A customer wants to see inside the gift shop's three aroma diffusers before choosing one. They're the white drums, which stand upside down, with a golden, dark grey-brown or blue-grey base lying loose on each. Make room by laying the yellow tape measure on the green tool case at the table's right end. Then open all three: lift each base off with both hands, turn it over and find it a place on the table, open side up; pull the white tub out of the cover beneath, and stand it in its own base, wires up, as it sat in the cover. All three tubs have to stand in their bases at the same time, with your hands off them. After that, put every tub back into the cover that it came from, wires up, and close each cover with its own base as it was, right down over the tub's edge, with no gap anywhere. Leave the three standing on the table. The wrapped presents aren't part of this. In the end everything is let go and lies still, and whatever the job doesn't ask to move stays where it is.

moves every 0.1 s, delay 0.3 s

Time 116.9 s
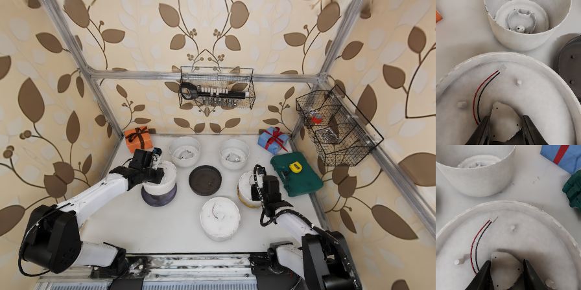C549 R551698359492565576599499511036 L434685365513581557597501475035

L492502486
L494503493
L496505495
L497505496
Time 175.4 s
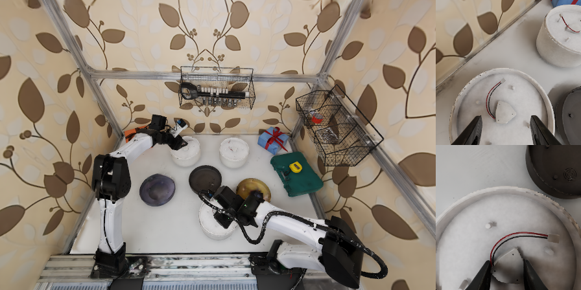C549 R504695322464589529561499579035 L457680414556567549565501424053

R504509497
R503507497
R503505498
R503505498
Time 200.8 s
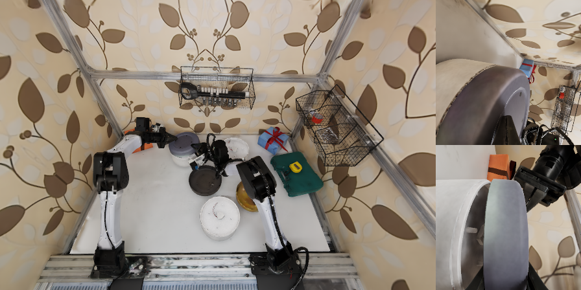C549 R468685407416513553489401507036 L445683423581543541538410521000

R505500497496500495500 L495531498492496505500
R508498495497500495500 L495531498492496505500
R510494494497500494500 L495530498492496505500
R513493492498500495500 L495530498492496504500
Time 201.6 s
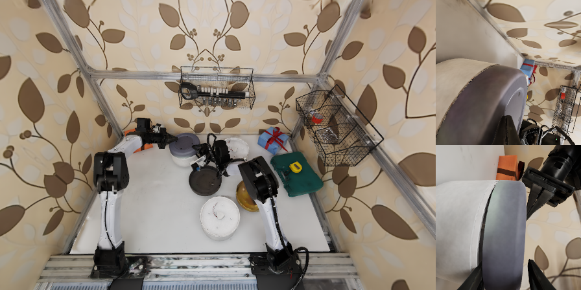C549 R471688405418520553483402511046 L446684423580543541538410521000

R517485488503498501500 L496528497492497504500
R515489487502498500500 L496524497493497504500
R513495485 L496520498495497503500
R508497489 L496520498494497503500
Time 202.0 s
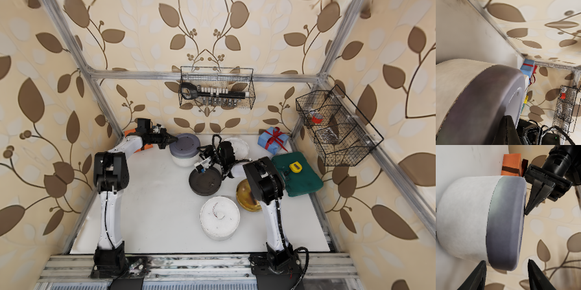C549 R478688402419522554482403513046 L446685423580543541538410520000

R503496493 L496520498494497503500
R499494496 L496520498494497503500
R498494496 L496520498494497503500
R498495496 L496520498494497503500
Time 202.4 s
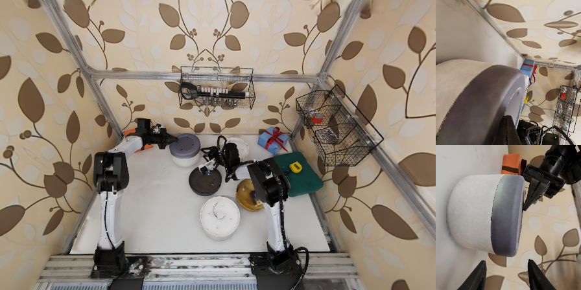C549 R482687400419522554482402512046 L446685423580543541538410520000

R498496496 L496520498494497503500
R498499497 L496520498494497503500
R499503497 L496520498494497503500
R499505498497500499500 L496520498493497503500
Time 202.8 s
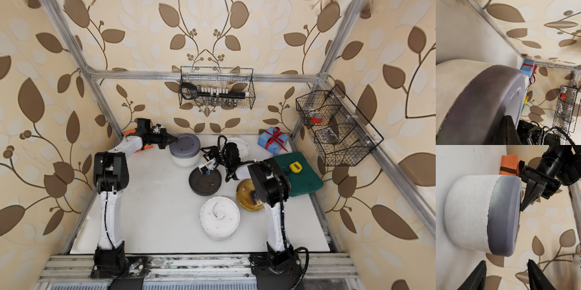C549 R482685399418520553482402510046 L446685423580543541538410520000

R500505499 L496520498493497503500
R500503499 L496520498493497503500
L496520498493497503500
L496520498494497503500
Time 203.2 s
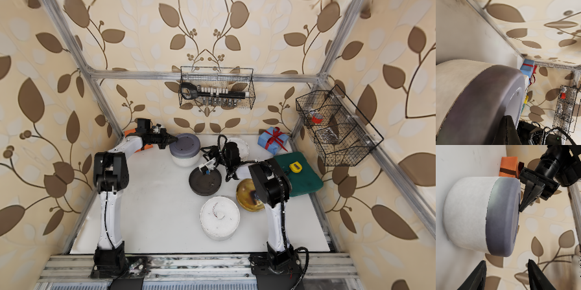C549 R482685399418521553482402511046 L446685423580543541538410520000

L496520498493497503500
L496520498493497503500
R503499498495502500500 L497514498494498502500
R506499496490502500500 L499507497495499501500
R510494493473509504500 L499493496496500501500
R512490492458515509500 L500478495496500500500
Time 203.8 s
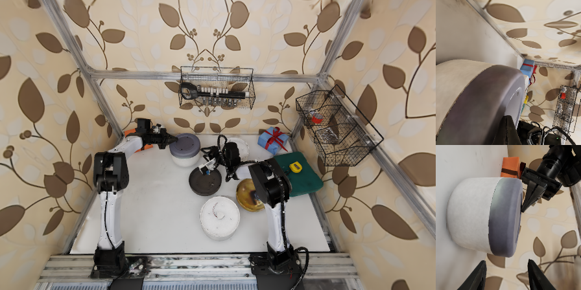C549 R482686399418522552481402512046 L446685423580543541538410520000

R511493492445523513500 L500465496497499501500
R509499495438529515500 L501454497
R508507495435534515500 L501449500504500500500
R508515490433536514500 L503445503509501498500
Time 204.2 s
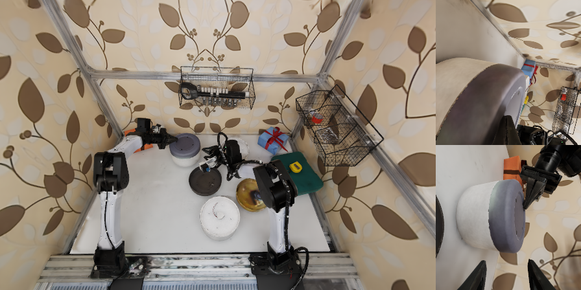C549 R484683396421532552487408537046 L446685422579545541539411523000

R508518483434539513494 L504451503510502497500
R508515480436541511494 L504456503510503497500
R509513477440545509495 L505459503509503497500
R510512475442548507500 L505460503509503497500
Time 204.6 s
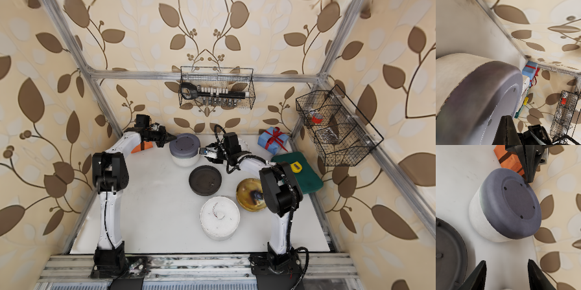C549 R487681396431552550517444581045 L445681422577549540541413529000

R512516471445552505500 L505462503509503497500
R514519469446554502500 L505464503510503497500
R517523467449557499500 L504467502509503497500
R518525467452559497500 L504474500507503497500
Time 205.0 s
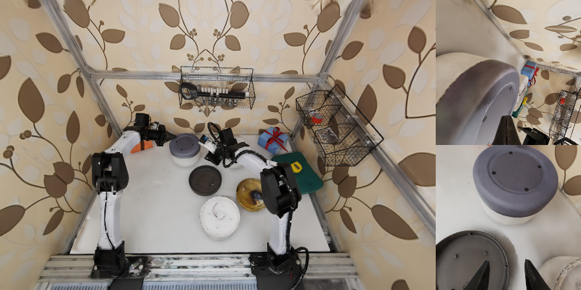C549 R490682391444572541555496583039 L445679422577549540541413528000

R520533463455561494495 L504481501506502498500
R522538460457563491495 L503491501503501499500
R523539458462564487495
R524536458467564484500 L501503500
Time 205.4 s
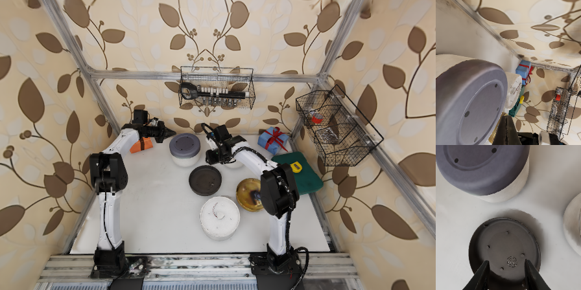C549 R494683383461587530588527539038 L445672422578546542540411523000

R523534460474557483500 L501503500
R522532463479550482500 L500503500
R517528472485534485500 L500504500
R514527478488521487500 L500503500
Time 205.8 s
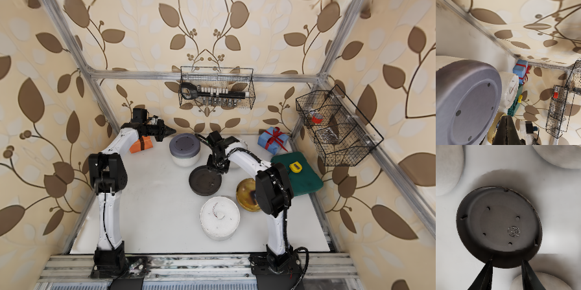C549 R499691371482597513594521474032 L446670423579544543539410520000

R511523485491511490500 L500504500
R508519490494506492500 L500504500
R507517492495502493500 L500504500
R506516493495501493500 L499504500
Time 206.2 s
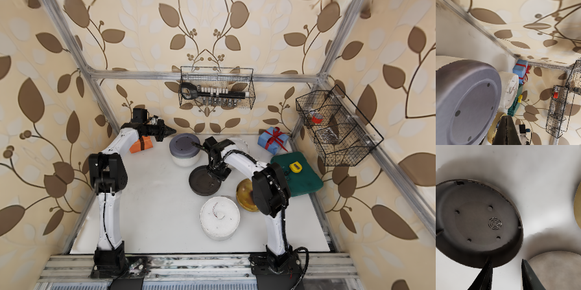C549 R502695364493600505581509443032 L446670423579544543539410520000

R505514494496500494500 L499503500
R505514494496500494500 L499503500
R504512495496499495500 L499503500
R503508496497499496500 L499503500
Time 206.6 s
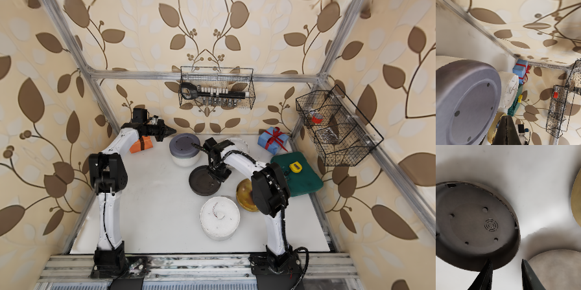C549 R503696363494600504579507439032 L446670423579544543539410520000

R502504498 L499503500
L499503500
R500498501 L499503500
R499498501 L499503500
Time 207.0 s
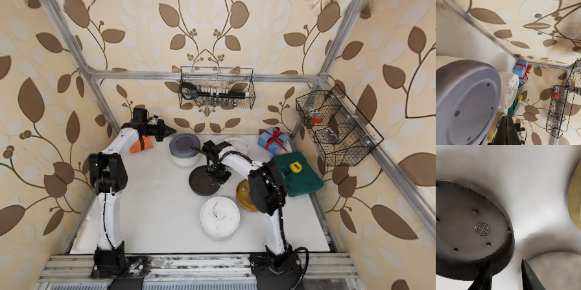C549 R504700362499600500580501439032 L446670423579544543539410520000

R499498501 L499503500
R499498501 L499503500
R499498501 L499503500
R499498501 L499503500
R499498501 L499503500
R499498501 L500503500
R499498501 L500503500
R499498501 L500503500
R499498501 L500503500
R499498501 L500502500
R499498501 L500502500
L500502500
L500502500
L500502500
L500502500
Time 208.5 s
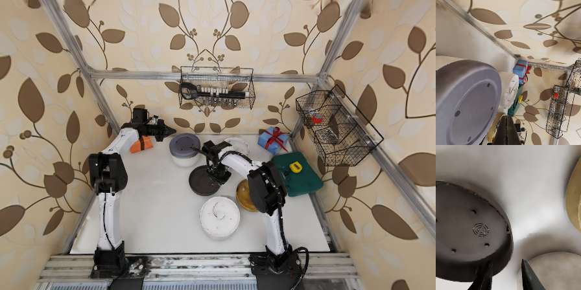C549 R504700362500600500580500440032 L446670423579544543539410520000

R498504502502500501500
R497509504503500502500
R498521501503500502500
R501532496
R503533494500500500495
R501527497501500500495
R500518499501500500500
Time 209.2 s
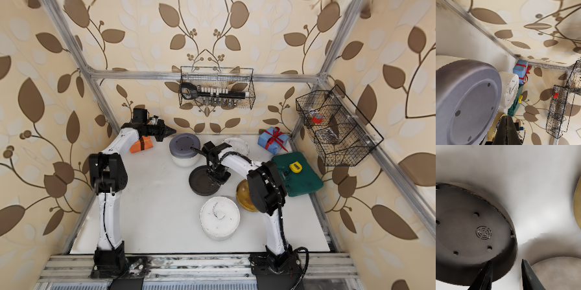C549 R504703362499600501580502440032 L446670423579544543539410520000

R501517497
R503514496
R503512496
R503509497
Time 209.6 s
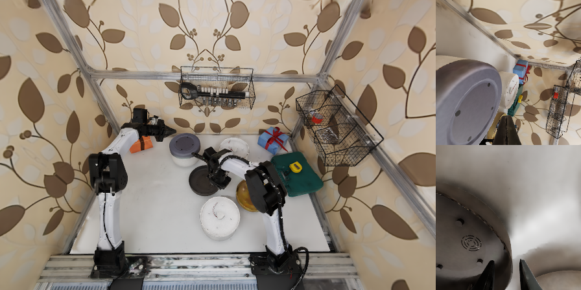C549 R504709361498600502580502440028 L446670423579544543539410520000

R503508497
R503509497
R503509496
R503507497
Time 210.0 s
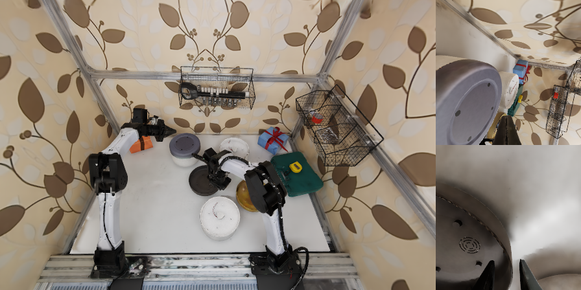C549 R504710361498600502580503440028 L446670423579544543539410520000

R502506498
R501504499
R501504499
R501503499
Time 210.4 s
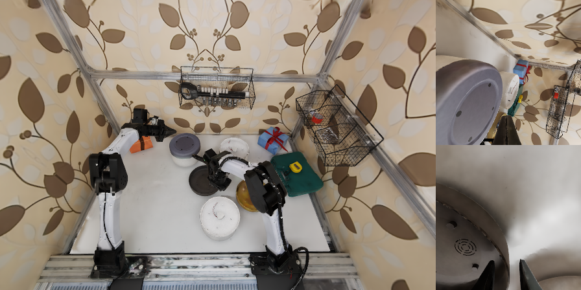C549 R505711360499600502580502440028 L446670423579544542539410521000

R501502499
hold
hold
hold
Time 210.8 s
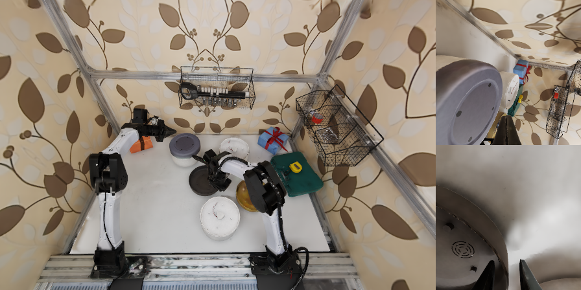C549 R505712360499600501580501440028 L446670423579544542539410521000

R500499500499500500472 L500496497512504505514
R500499500499500500472 L501493494524508510506
R502495497498500499490 L503491474541514519507
R504490495497501498500 L505478456556520527500
R504478493496501498500 L509460443567524531513
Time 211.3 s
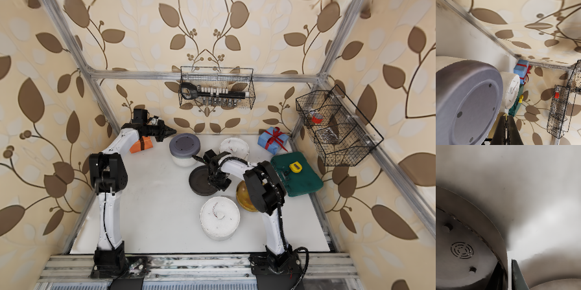C549 R505713360499600501580501440006 L446672422579545542541411518005

R504467492496501498500 L511448444575527533510
R502456494 L509452447576527534514
R499448498500501502498 L507465448573526535509
R493438499502501508498 L505474451570524535513
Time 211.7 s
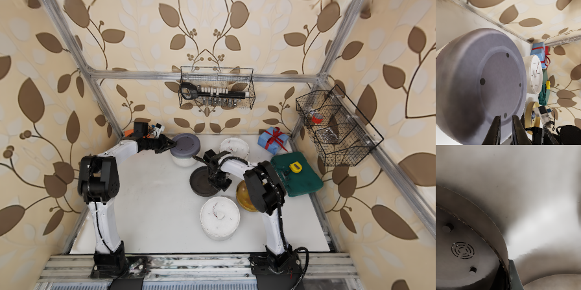C549 R507711358502600498580497440003 L447678405576548543560423481016

R489428498503502514498 L505477452568524536509
R487422494505503522498 L506476456569523536514
R487419492506505529498 L506474458569522536510
R493433492506504525498 L507475460569520537514
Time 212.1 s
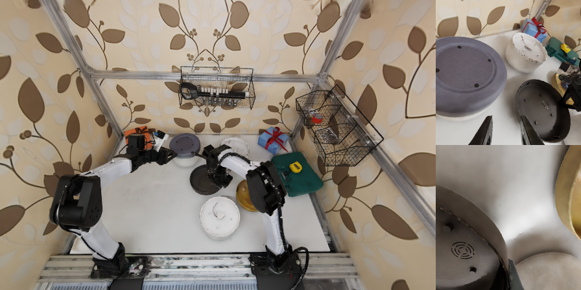C549 R507702357504600494580494440003 L451674385574545550565472429033

R499450495506504519498 L508476462569518537509
R500471497503503512498 L509476465568516537514
R498484497501502508498 L509476468568514537510
R497486500502501507498 L510476471567512537515
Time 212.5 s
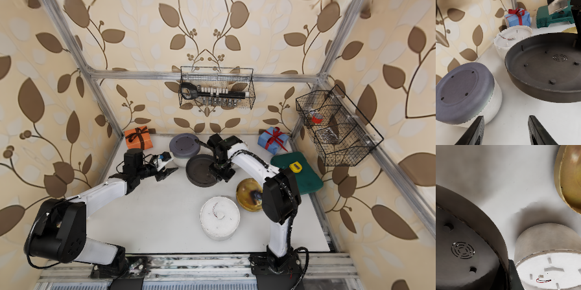C549 R504684355485599499578511439003 L453672371572540556548530417049

R497485502503501507498 L512477472566510536510
R497485503503501506498 L514480475559508531512
R497484503503501507498 L514482477552506527507
R497484503503501506498 L511485483537504517506
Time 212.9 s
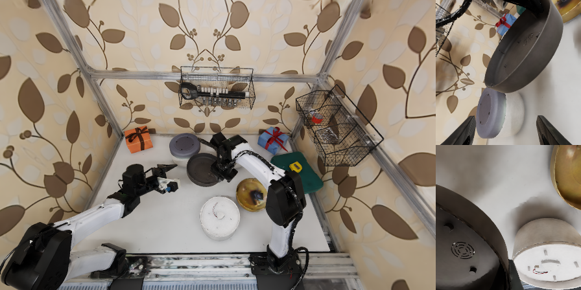C549 R505681353482598499577513438003 L459670356571530563506587451070

R497486503504501505498 L507487486525503510500
R497490503503501503498 L502487493516500504500
R497495503 L499487496511499501500
R498499503 L498487498508499499500
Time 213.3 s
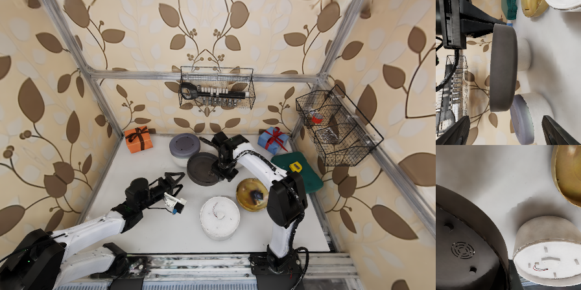C549 R505679353478598499576516437003 L465671348572523565478597491080

R498500504 L497488498507499498500
R498500503 L497488498506500498500
R499500503 L497489497505500498500
R499501502 L498490498504500498500
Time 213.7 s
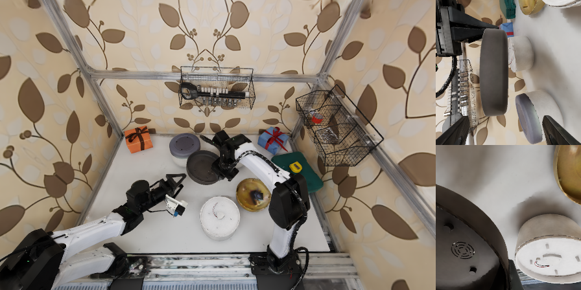C549 R505677353476597500575519437003 L466670347571522567474596497081

R500502501 L499494499503500498500
R500502501
R500503500
R500504500
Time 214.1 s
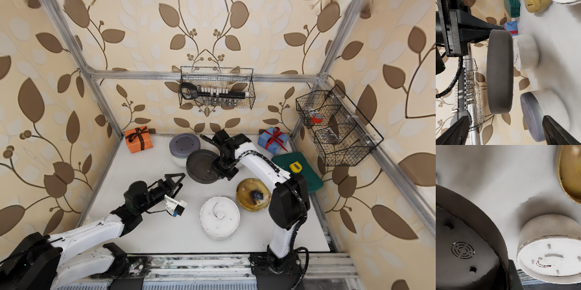C549 R504676354476597502575520437003 L466668347572517568475597502081

R500504500
R501503500 L501502500
R501503500 L501502500
R501502499 L500502500
